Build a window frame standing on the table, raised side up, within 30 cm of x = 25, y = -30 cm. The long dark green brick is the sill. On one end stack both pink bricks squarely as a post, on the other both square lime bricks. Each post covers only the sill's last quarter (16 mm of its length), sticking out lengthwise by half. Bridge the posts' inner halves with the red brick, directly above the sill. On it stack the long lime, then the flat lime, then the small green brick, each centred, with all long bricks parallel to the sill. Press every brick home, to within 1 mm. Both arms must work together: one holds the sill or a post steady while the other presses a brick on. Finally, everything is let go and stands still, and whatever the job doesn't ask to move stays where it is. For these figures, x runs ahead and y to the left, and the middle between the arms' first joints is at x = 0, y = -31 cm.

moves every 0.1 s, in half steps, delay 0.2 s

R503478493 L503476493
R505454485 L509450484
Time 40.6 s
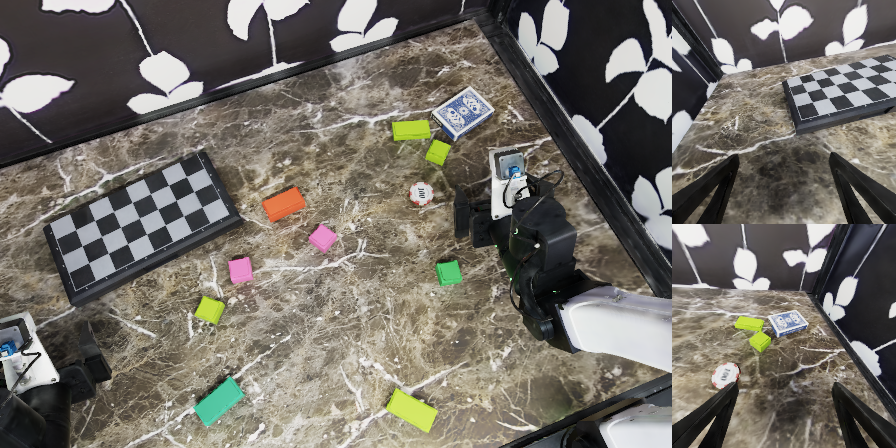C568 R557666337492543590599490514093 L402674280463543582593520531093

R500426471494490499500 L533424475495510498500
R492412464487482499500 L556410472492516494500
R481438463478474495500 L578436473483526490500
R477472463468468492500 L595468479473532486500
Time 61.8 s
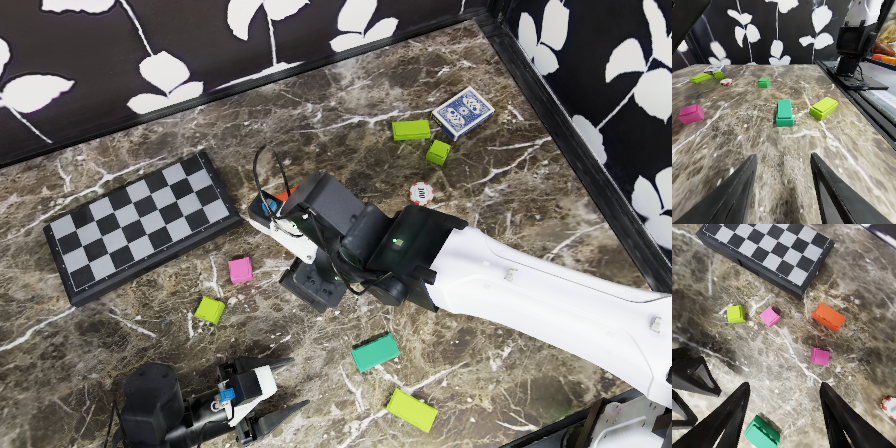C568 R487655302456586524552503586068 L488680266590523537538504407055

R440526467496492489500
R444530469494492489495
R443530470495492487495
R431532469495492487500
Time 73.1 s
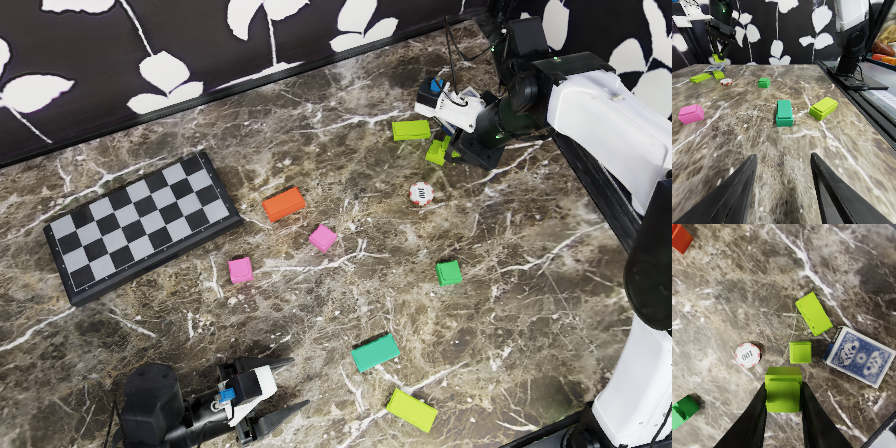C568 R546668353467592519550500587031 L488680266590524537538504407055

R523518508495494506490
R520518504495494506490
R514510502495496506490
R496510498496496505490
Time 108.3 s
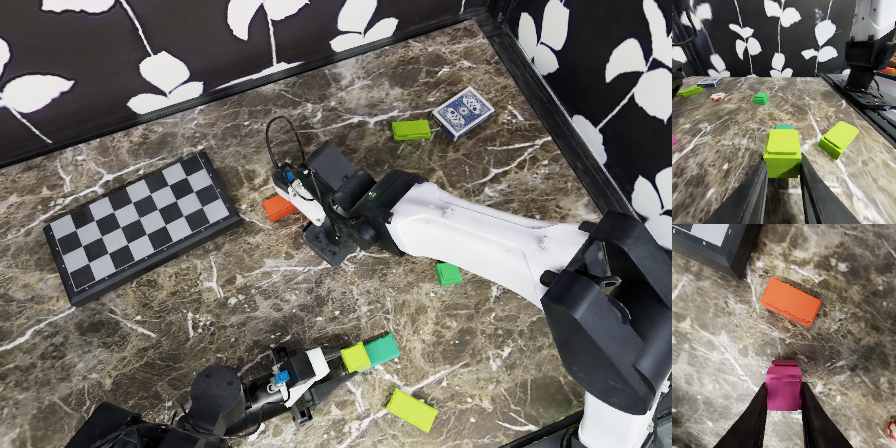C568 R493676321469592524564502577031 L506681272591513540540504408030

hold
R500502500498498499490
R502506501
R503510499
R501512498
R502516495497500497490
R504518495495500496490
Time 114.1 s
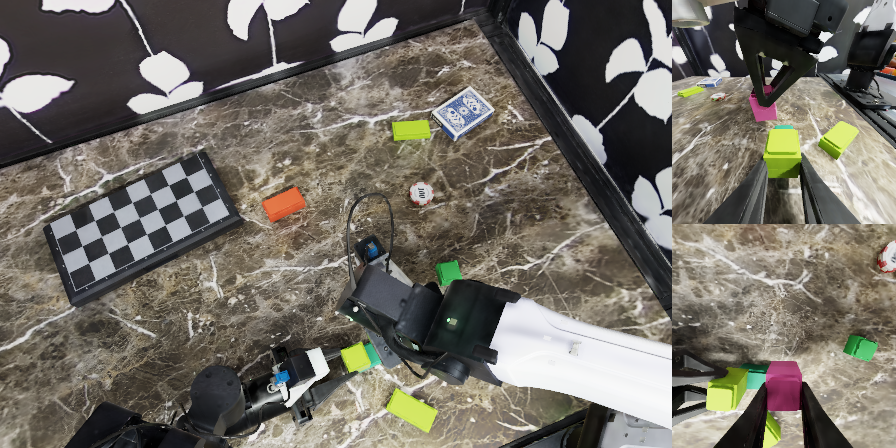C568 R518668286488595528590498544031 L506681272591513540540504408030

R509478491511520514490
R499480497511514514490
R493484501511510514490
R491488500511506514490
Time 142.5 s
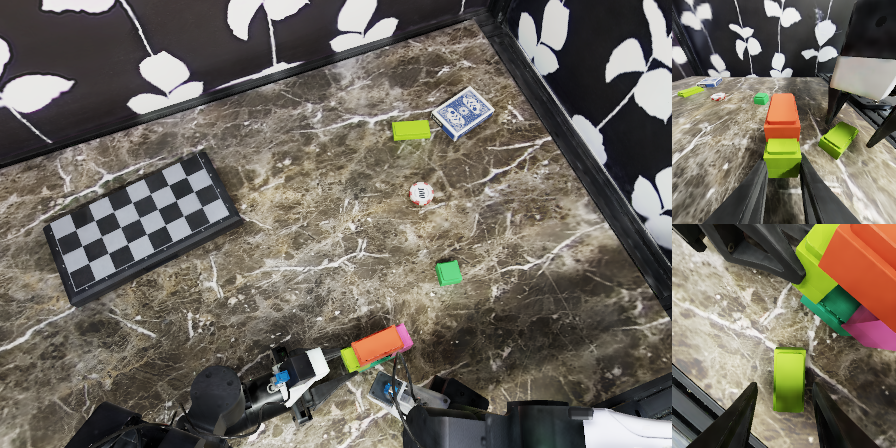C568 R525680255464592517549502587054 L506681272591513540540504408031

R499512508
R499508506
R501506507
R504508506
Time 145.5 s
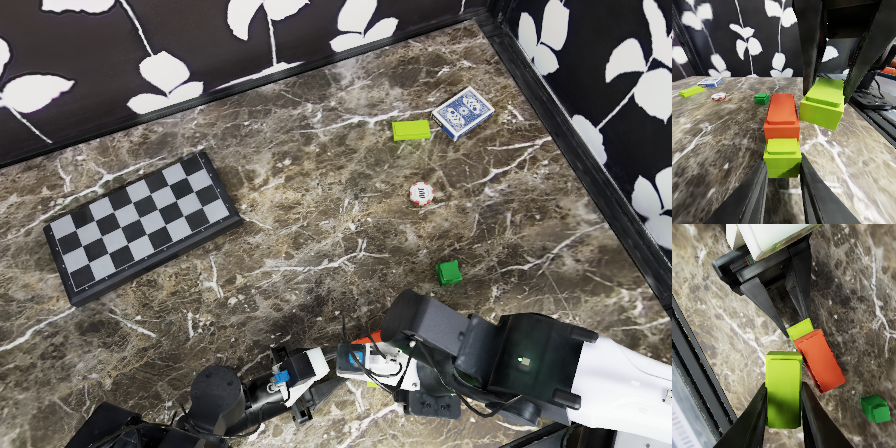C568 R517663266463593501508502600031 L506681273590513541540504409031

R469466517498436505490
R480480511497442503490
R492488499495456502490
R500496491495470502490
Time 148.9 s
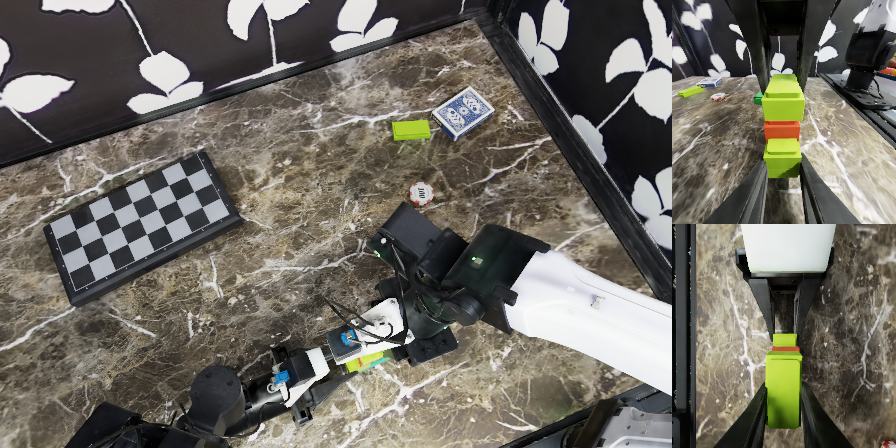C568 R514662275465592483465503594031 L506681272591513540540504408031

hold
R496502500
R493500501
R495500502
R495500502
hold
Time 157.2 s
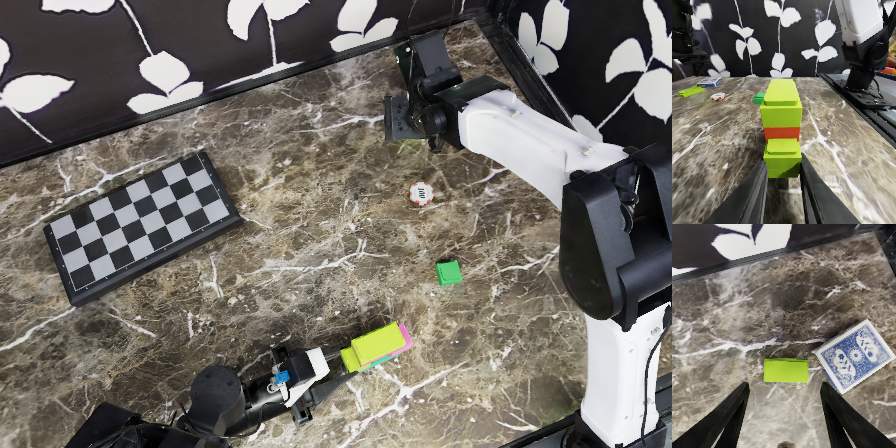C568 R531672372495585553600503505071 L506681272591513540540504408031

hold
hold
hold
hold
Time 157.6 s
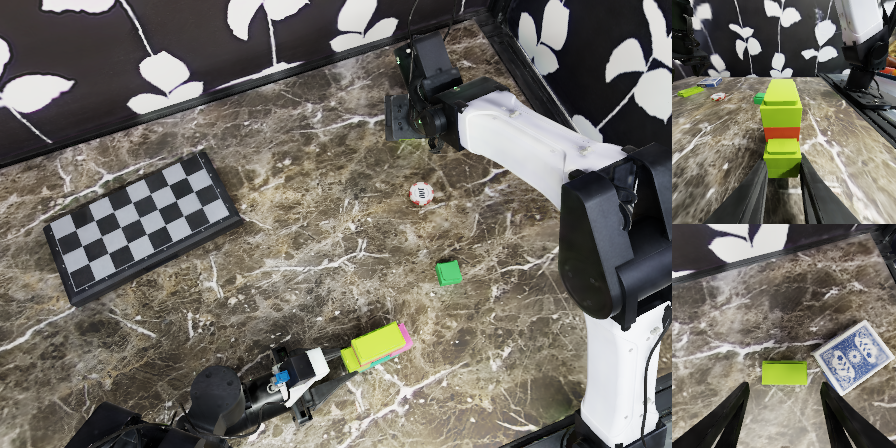C568 R532672372496584554600503504071 L506681272591513540540504408031

R500514500
R498528504
R499526502
R498532504
R498528504
R498524505
R498520505
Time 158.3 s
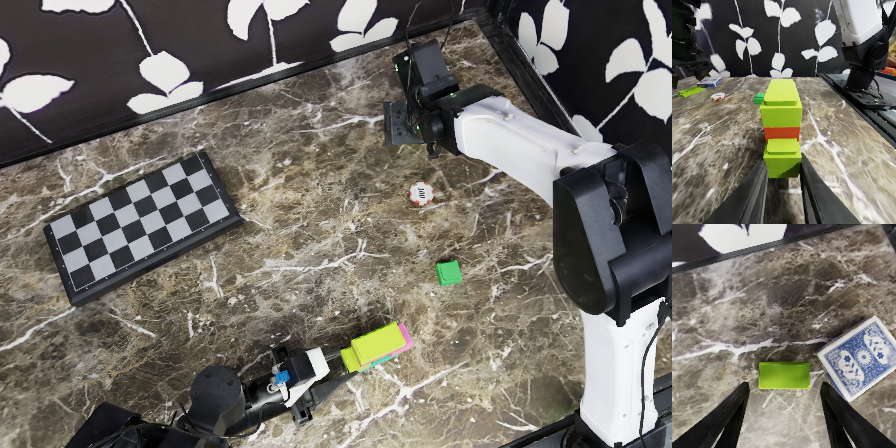C568 R532677372496584553600502504071 L506681272591513540540504408031

R498518504
R500518504
R500518504
R500520504
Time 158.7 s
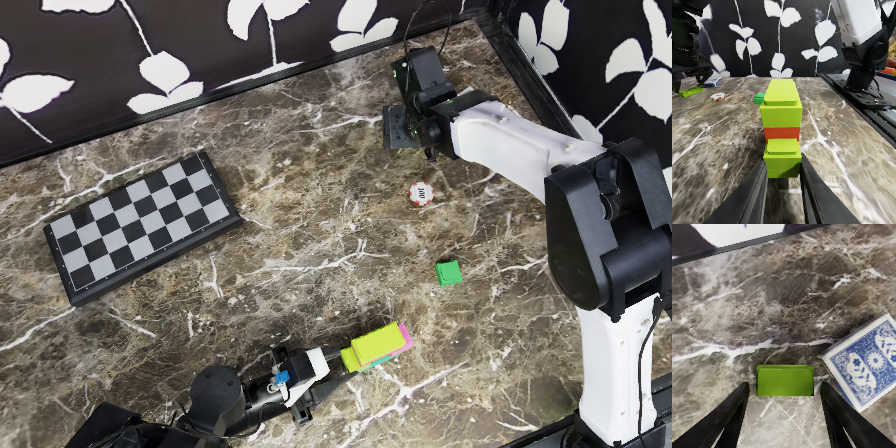C568 R532680373496584554600502504071 L506681272591513540540504408031

R498516504
R499510502
R500506500
hold
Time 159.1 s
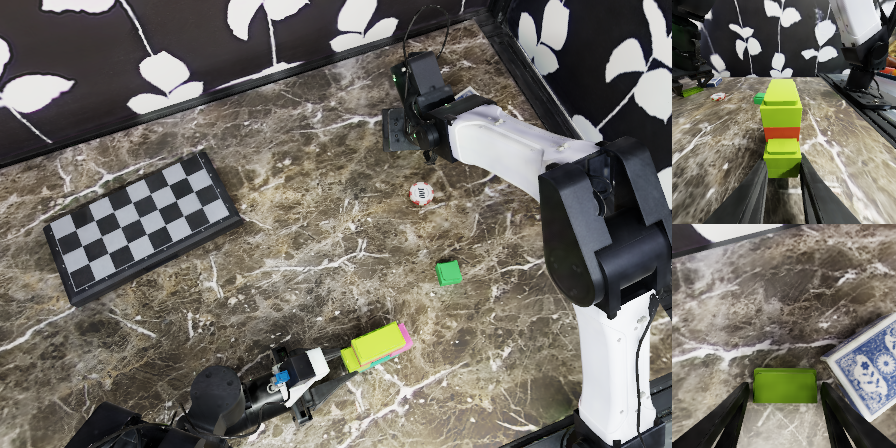C568 R532682373496584554600503504071 L506681272591513540540504408031

hold
hold
hold
R500502500500500500481
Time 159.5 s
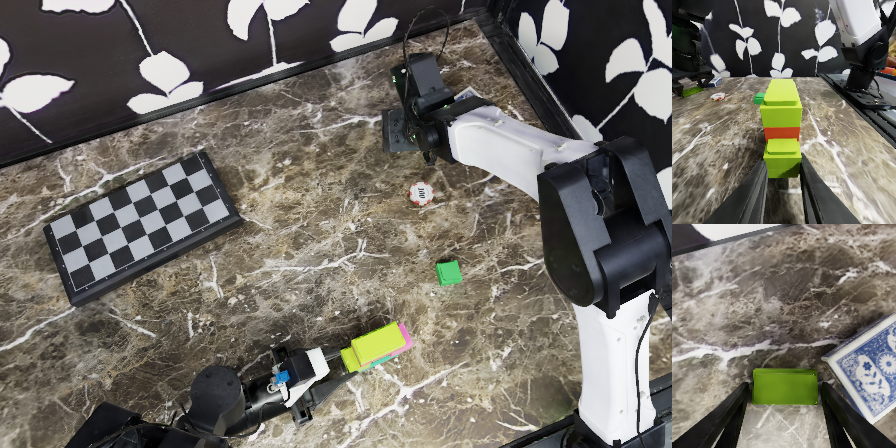C568 R532683373496584554600503504071 L506681272591513540540504408031

R500502500498500499481
R500502500498500499488
R500502500498500499490
R501502498498500499490
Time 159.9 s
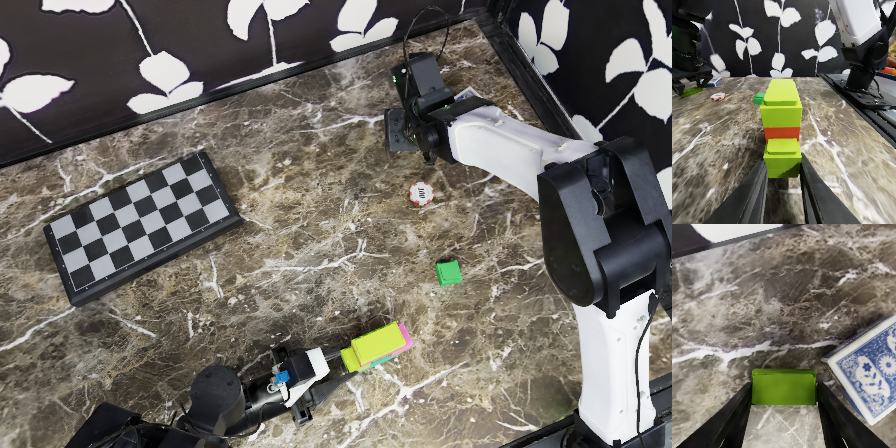C568 R532683373496584554600503504062 L506681272591513540540504408031

R500500500498500499490
R500470500
R500438500
R495410476500496500490
R489386456504494502490
R483390429505492502490
R476398415507490503490
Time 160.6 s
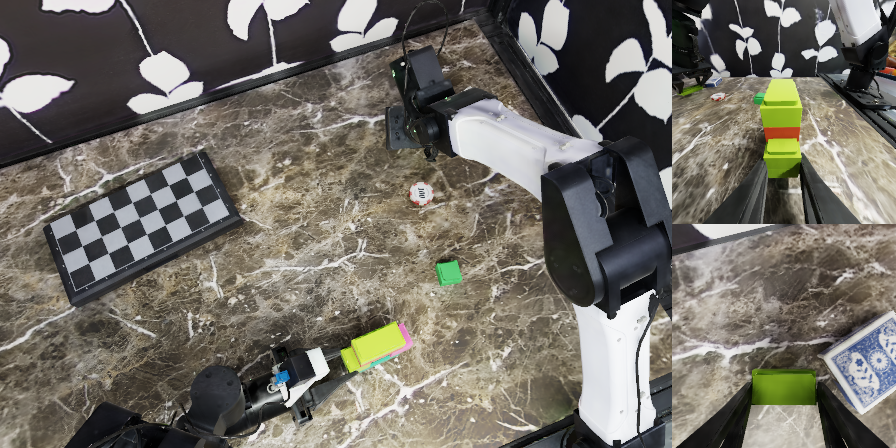C568 R532680372497586551600501504062 L506681272591513540540504408031

R469420407507488503490
R474446430505492502490
R480454432505494502490
R483450429507494503490
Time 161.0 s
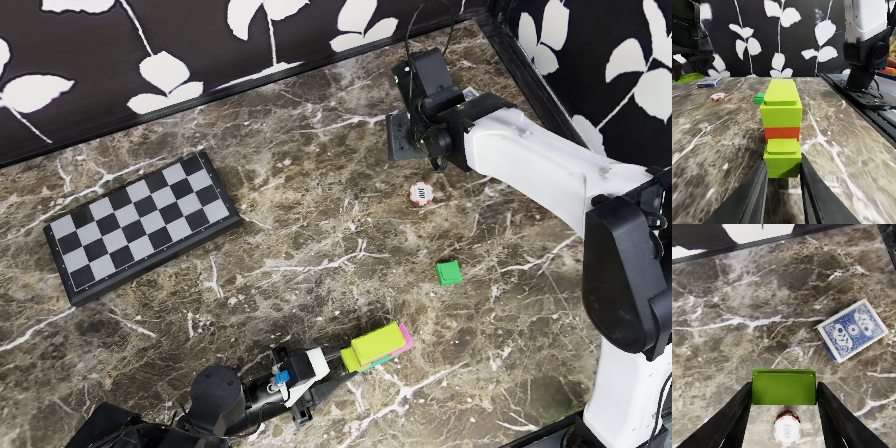C568 R530669360494586551600501509062 L506681272591513540540504408031

R479442414509492504490
R476438437511494505490
R475436438513494506490
R481442435511496505490
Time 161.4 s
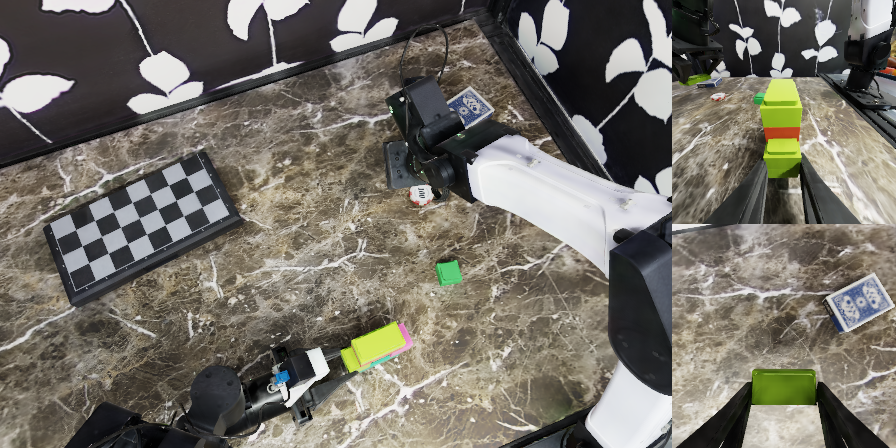C568 R528668348493587549599501513062 L506681272591513540540504408031

R484450414507494503490
R484450434507494503490
R485448434508494506490
R488452429507496503490
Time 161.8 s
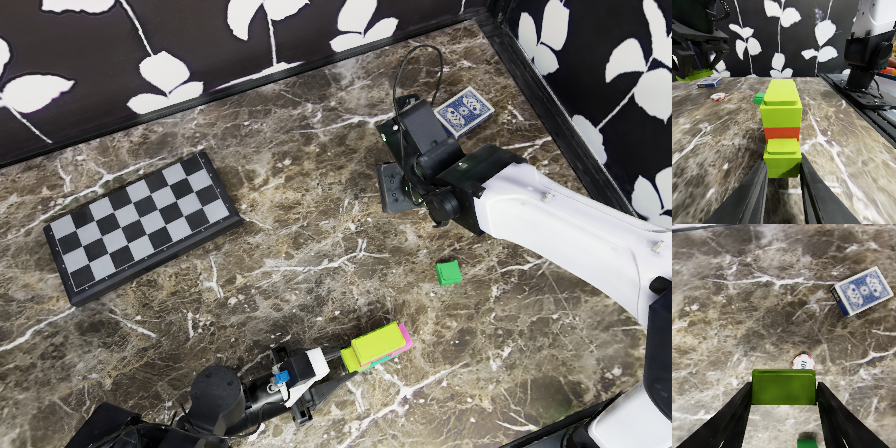C568 R525664337491586550599501517062 L506681272591513540540504408031

R487456411505494502490
R488458429505496502490
R490456430506496505490
R495460428505498502490
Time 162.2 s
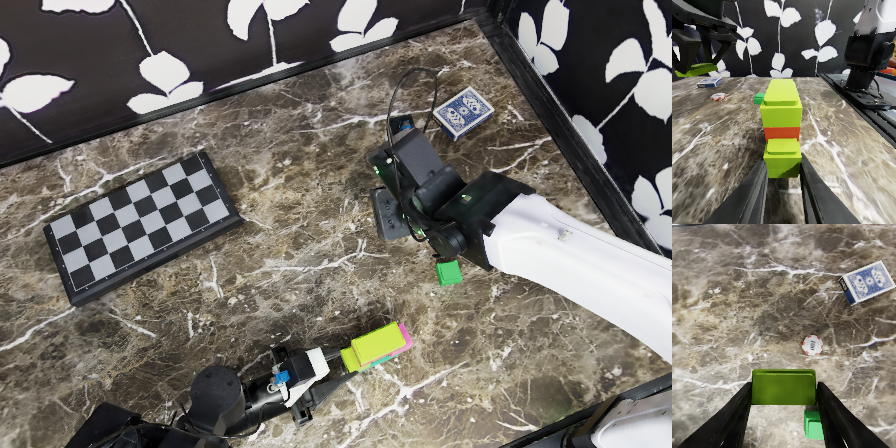C568 R522660327488586550598501522062 L506681272591513540540504408031

R491460411505496502490
R494462430505496502490
R498462431505498504490
R499466428505498502490
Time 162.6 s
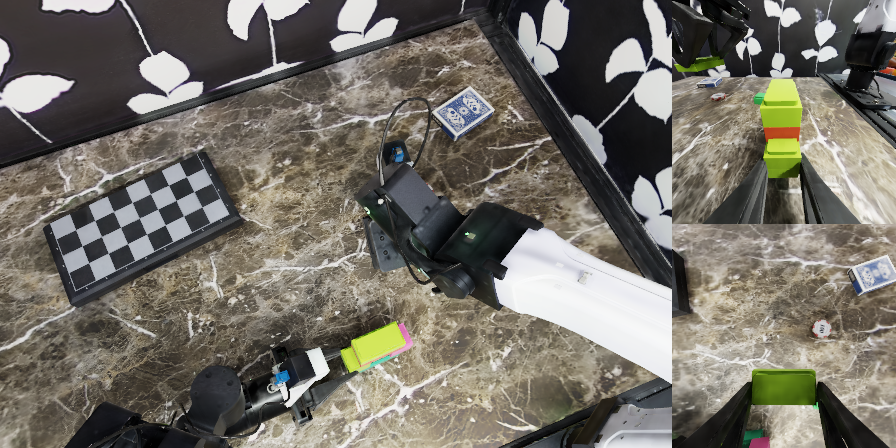C568 R519656315485585550597501526062 L506681272591513540540504408031

R496466411504496502490
R497468429
R502474431504498502490
R504480427505498502490
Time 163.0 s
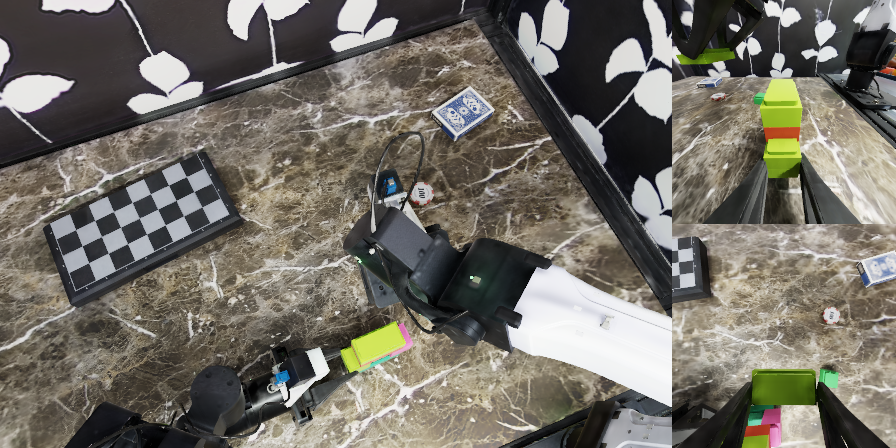C568 R516653304483585550595502530062 L506681272591513540540504408031

R500480412505494502490
R502480431505496502490
R505486445505500504490
R508496453505502502490
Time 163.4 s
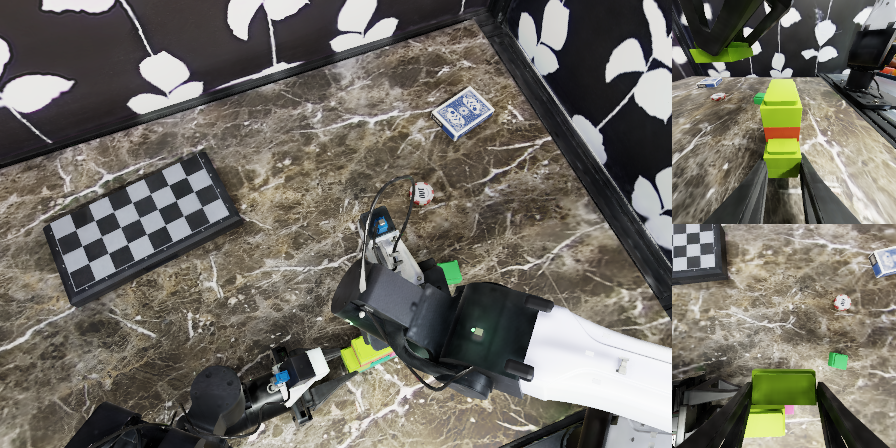C568 R514652292481585548594501535062 L506681272591513540540504408031

R507500450
R506496457505500504490
R508492468506502505490
R510494478506504505490
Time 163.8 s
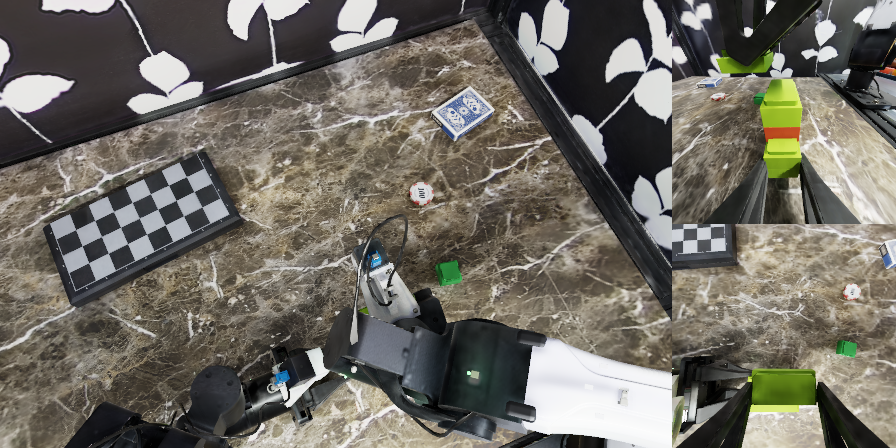C568 R513653284480586548593501537062 L506681272591513540540504408031

R509496484506504505490
R510496487505504504490
R508498488505502504490
R505498489506500505490
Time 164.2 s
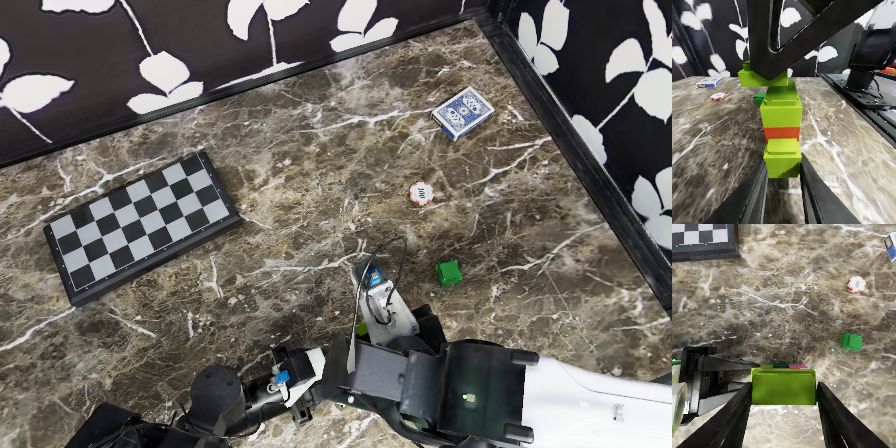C568 R513655280481585548593501537062 L506681272591513540540504408031

R505500489506500505490
R503496493506500505490
R500490496506502507490
R501486498506502507490
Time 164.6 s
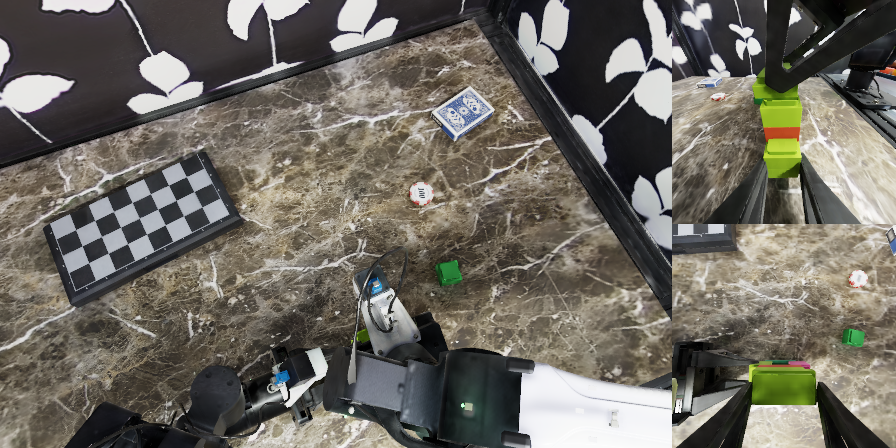C568 R513657279481586548593500536062 L506681272591513540540504408031

R503488499506500507490
R503488499506500505490
R503488499506500505490
R503486499505500504490
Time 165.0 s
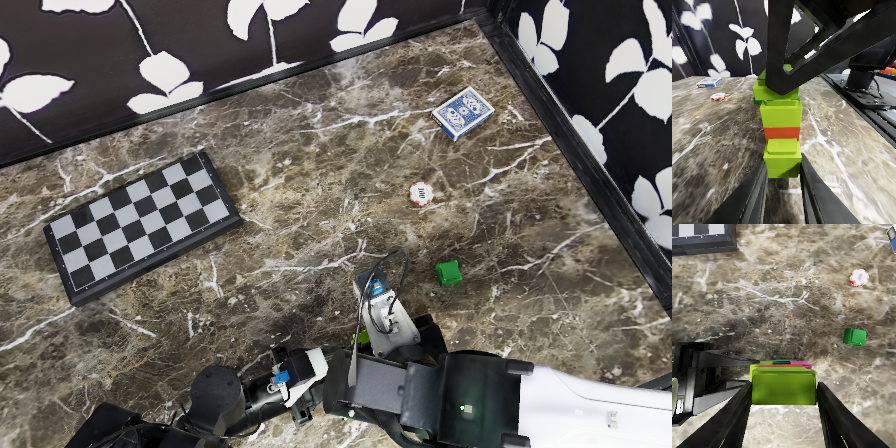C568 R513657278481585548593501536062 L506681272591513540540504408031

R502488501
R502492501
hold
hold
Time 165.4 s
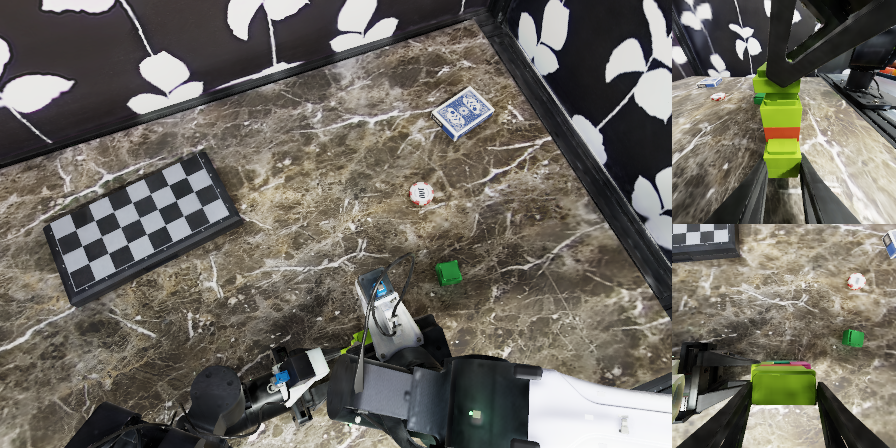C568 R513656278479584550593502536062 L506681272591513540540504408031

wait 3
R495504496
R492508492500498500490
R494508493
R497512497
R498514499
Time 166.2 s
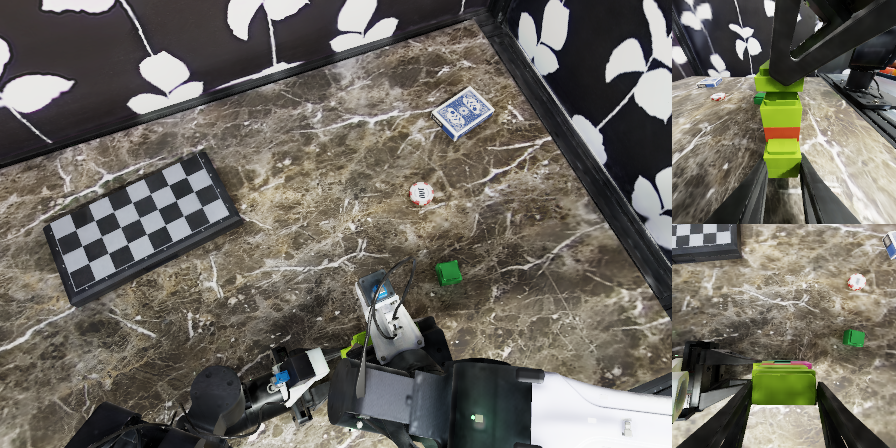C568 R513656277478584550593502537062 L506681272591513540540504408031

R497512501
R497508501
R497506501
R497506501
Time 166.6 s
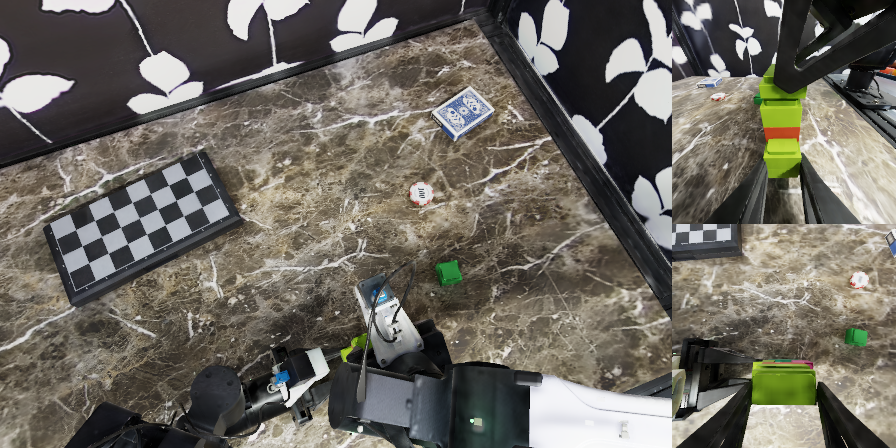C568 R513657277478584550593502537062 L506681272591513540540504408031

R497506501
R497506501
R499506502
R500506500
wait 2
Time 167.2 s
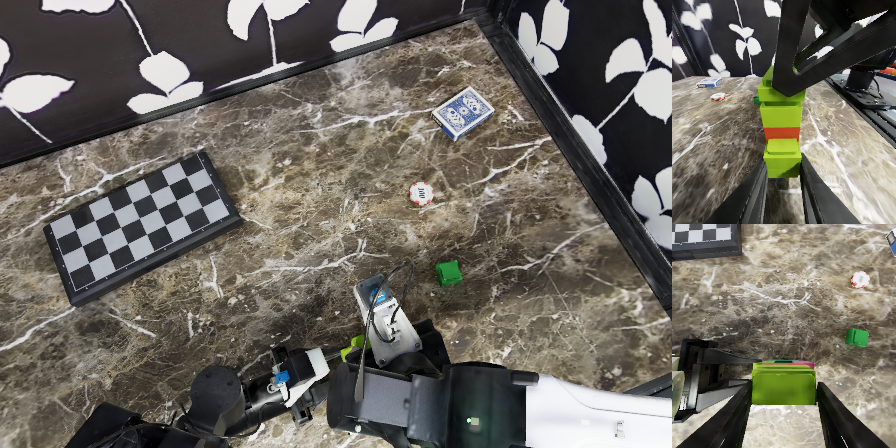C568 R513657277478584550593502537062 L506681272591513540540504408031

hold
R503506499499498497490
R504510495497498497490
R508520492494496493490
R512532488491496491490
R514540484488494488490
R518550479485494485490
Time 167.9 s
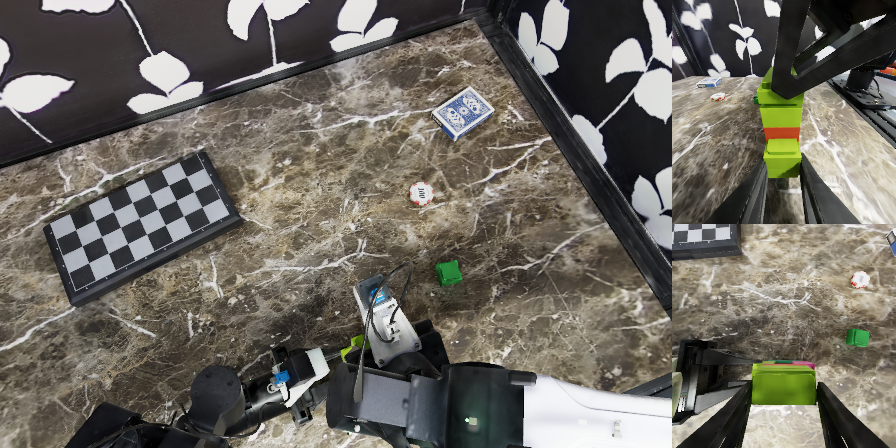C568 R513658277478583551593502537062 L506681272591513540540504408031

R518548479485494485490
R518548479485494485490
R518546479485494485490
R518542479484494486490
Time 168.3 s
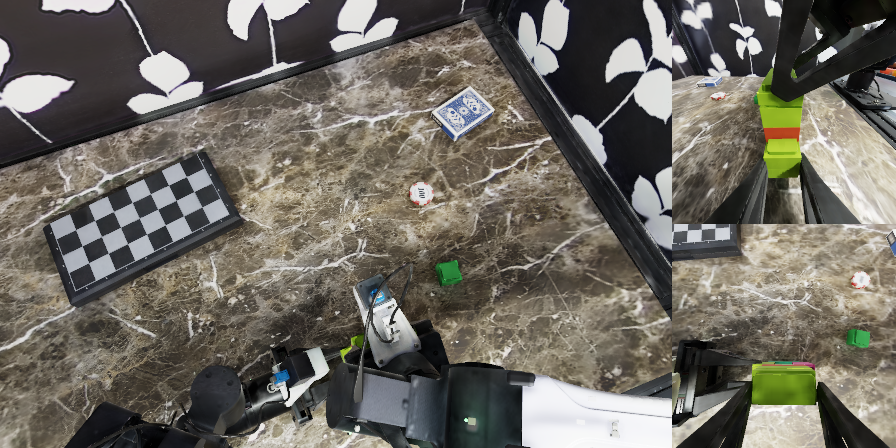C568 R513658277478583551593502537063 L506681272591513540540503409031

R514530484487494490490
R509520489492496492490
R505510494495498496490
R503500499498498499490
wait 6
R502502496
R502502496
R502502496
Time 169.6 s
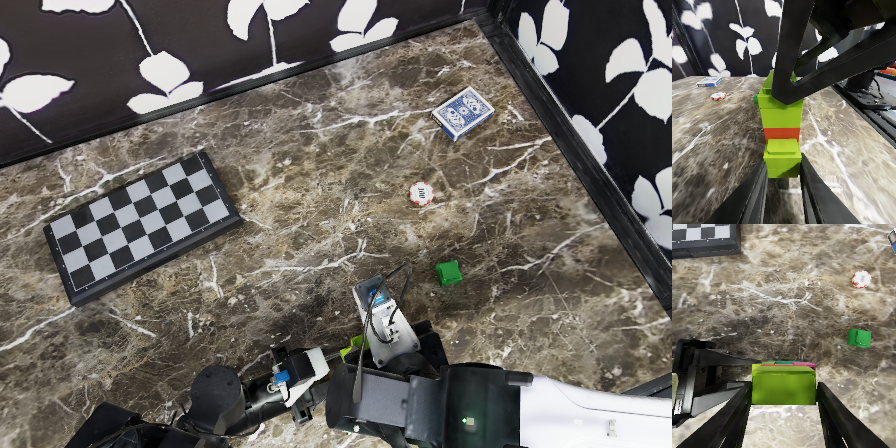C568 R513659277478583551593502537063 L506681272591513540540504409031

hold
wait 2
R501502498498500499514
R501502498498500499512
R501500498498500499509
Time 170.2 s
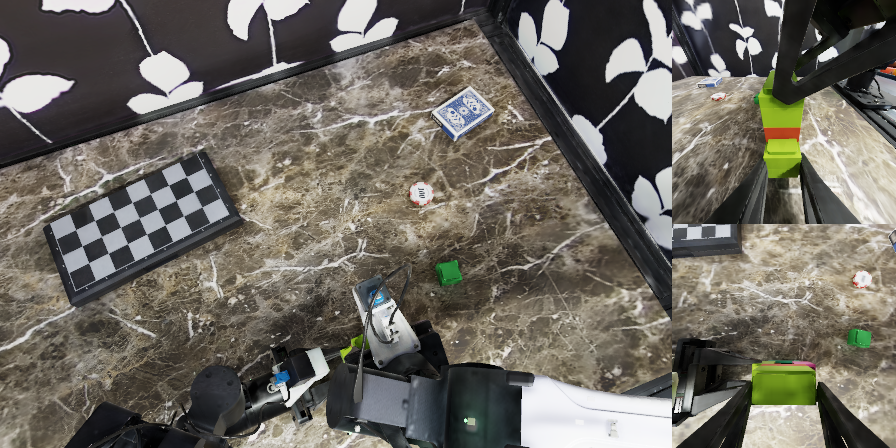C568 R513659277478583550593502537064 L506681272591513540540504408031

R499496502
R498494504
R497494503
R497470503
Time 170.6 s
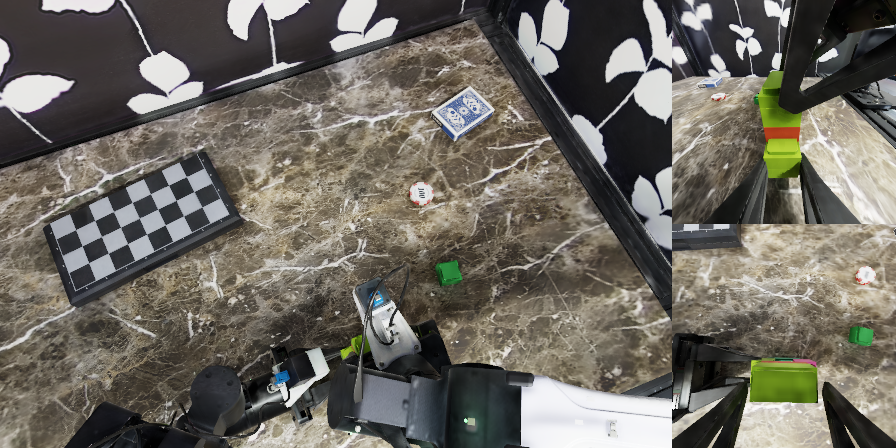C568 R513659276479585549592501538074 L506681272591513540540504408031

R497444503
R500428520
R508426536501504503500
R528458556497508501500
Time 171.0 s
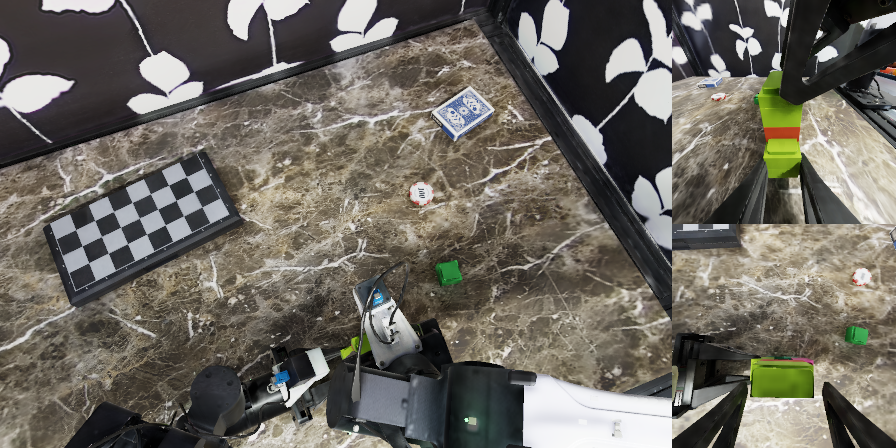C568 R513656277479585549592501538074 L506681272591513540540504408031

R541490566495508498500
R541510566493506497500
R545522557491506496493
R546530549490506498493
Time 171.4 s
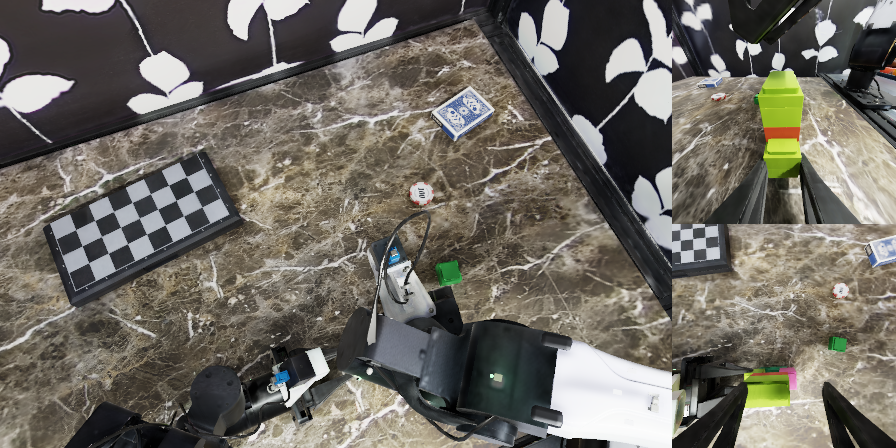C568 R518650286482585549595501532074 L506681272591513540540504408031

R548530545491506500495
R550528544492506503492
R551528542491508505492
R549528542491508505495
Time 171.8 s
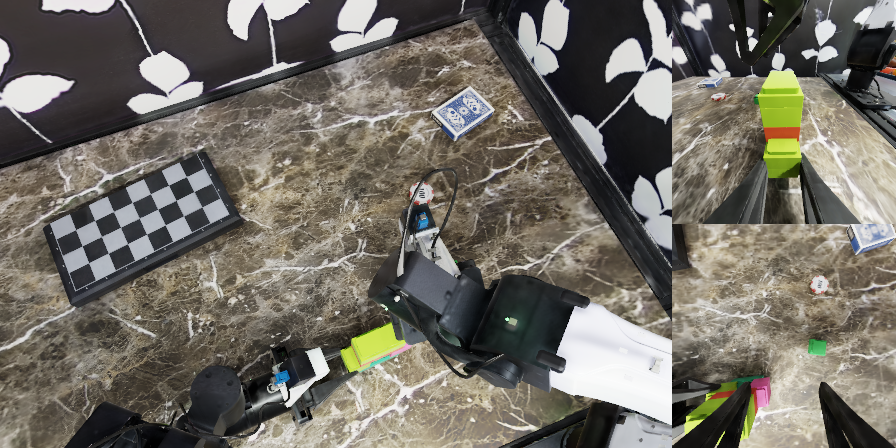C568 R528656295490589545597499524066 L506681272591513540540504408031

R545530537491506505493
R536530533493504506494
R525528527496502505500
R518526523498500505500
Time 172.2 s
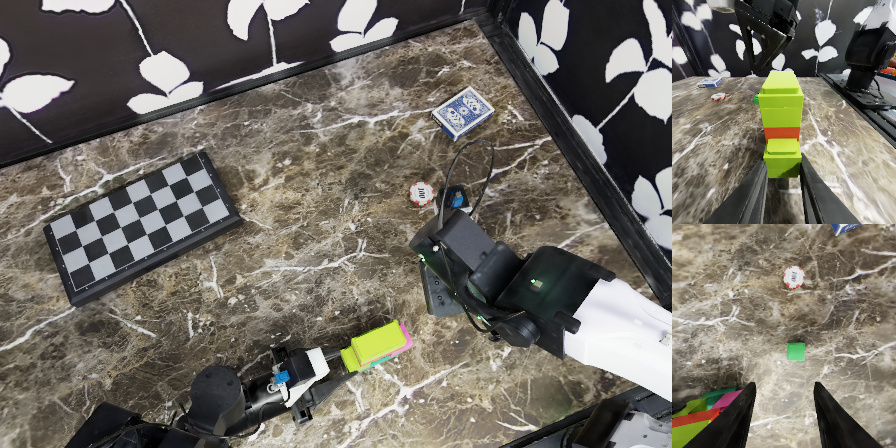C568 R538661302494591540599499516055 L506681272591513540540504408031

R507518518
R500522515
R493522510
R492526508501498503500
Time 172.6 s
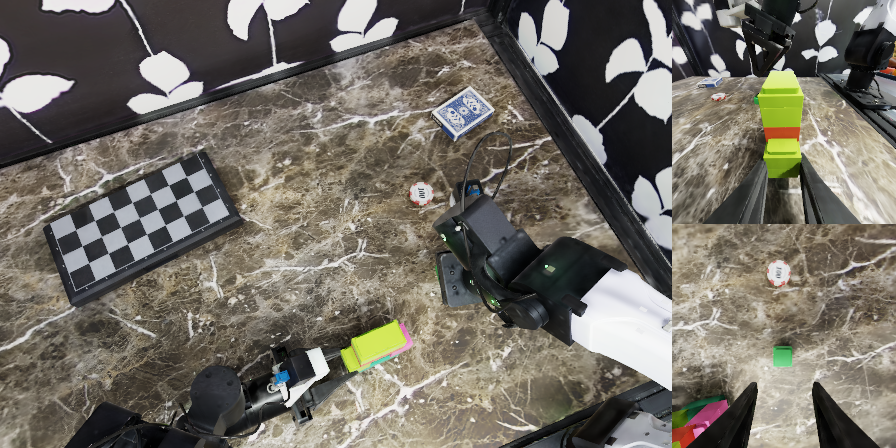C568 R543665305494592538599500514054 L506681272591513540540504408031

R495526506
R494522508
R494522508
R494522508
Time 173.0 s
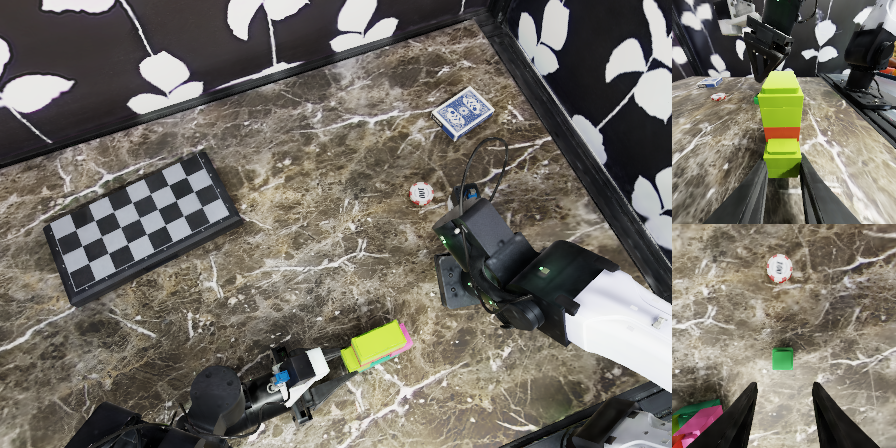C568 R543668305494592538599500515054 L506681272591513540540504408031

R494516508
R494510508
R494506508
R495506506
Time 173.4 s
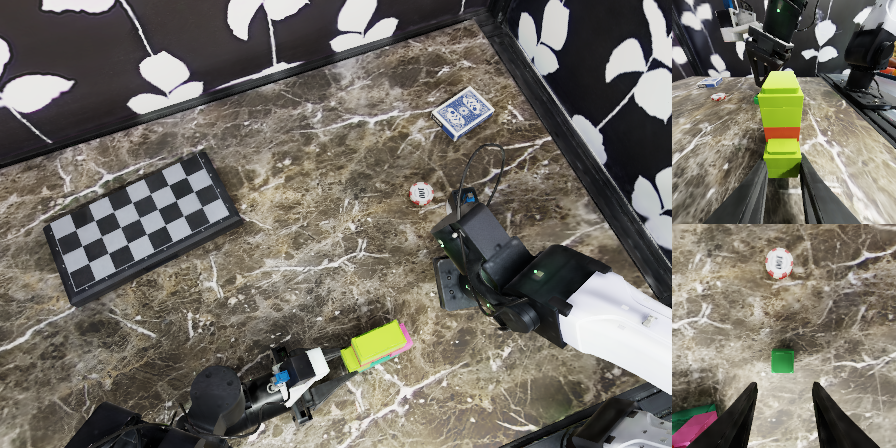C568 R543670305494592538599500515054 L506681272591513540540504408031

R497506507
R498506505
R498504504
hold
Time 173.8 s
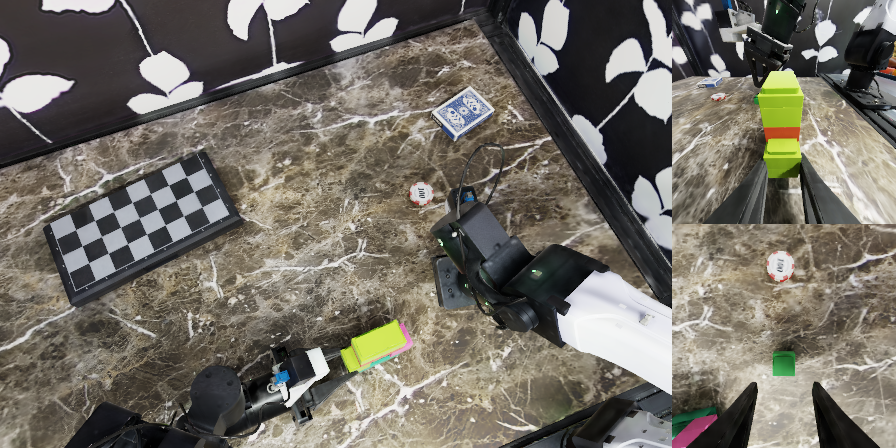C568 R543671306493592539599501515054 L506681272591513540540504408031

hold
hold
hold
R499514502
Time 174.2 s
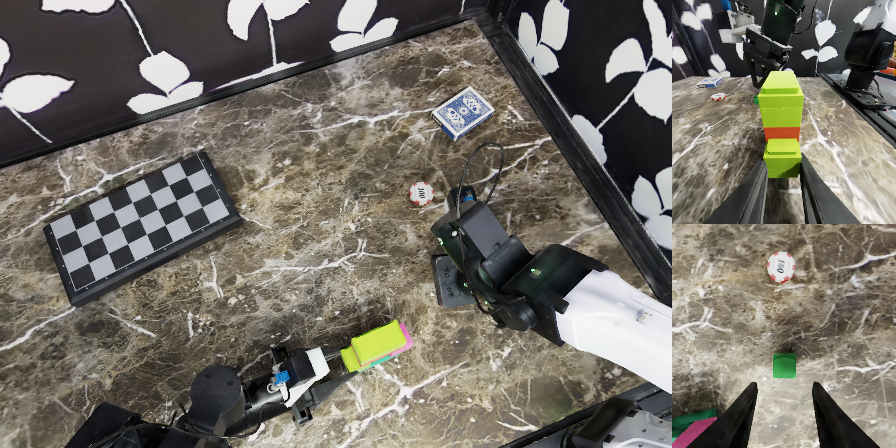C568 R542671306492592539599502515054 L506681272591513540540504408031

R498528504498502499500
R498526504
R498524505
R497520507
R496520509
